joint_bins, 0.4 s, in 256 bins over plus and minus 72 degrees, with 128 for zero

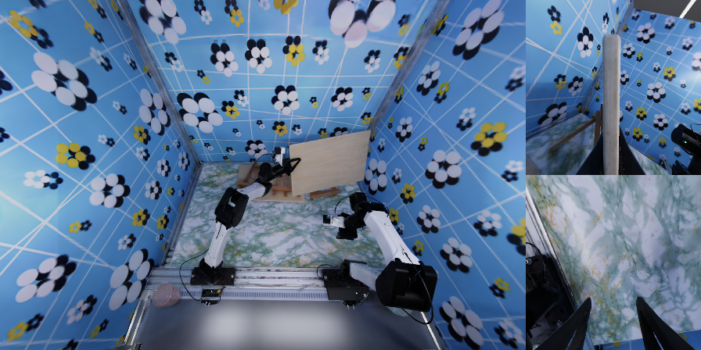R joints -7 67 50 -72 -12 -84, 180 -291 120, 4 20 -98, 97 -22 -1, 60. L joints -32 131 95 59 33 -40, 484 -108 300, 37 -88 29, -87 -22 45, 8. Camera -114 48 905, 64 3 -77, 1 -100 -3

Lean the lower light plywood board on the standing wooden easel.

128 128 128 128 128 128 166 129 133 131 130 129 128 0
